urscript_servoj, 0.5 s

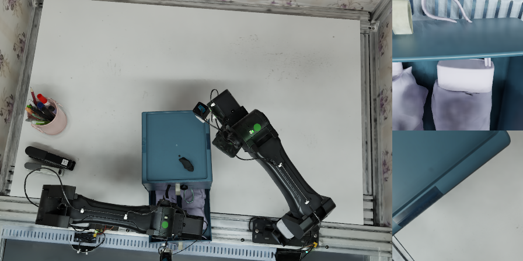R joints 42 94 110 -94 0 -17, 222 -95 272, 17 15 -97, 86 -51 7, 3. L joints -93 87 65 -68 -4 82, 0 50 98, 8 1 -100, -9 100 0, 62. Camera -83 -37 1455, 26 2 -97, 8 -100 0
servoj([0.7382, 1.6342, 1.9172, -1.6373, 0.0051, -0.2933]) # right
rq_move(245) # right
servoj([-1.6180, 1.5212, 1.1287, -1.1908, -0.0675, 1.4336]) # left
rq_move(77) # left

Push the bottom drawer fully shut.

servoj([0.7894, 1.7718, 2.1107, -1.6506, -0.0254, 0.0666]) # right
rq_move(246) # right
servoj([-1.9444, 1.8108, 1.3797, -1.2715, -0.2273, 1.0657]) # left
rq_move(95) # left
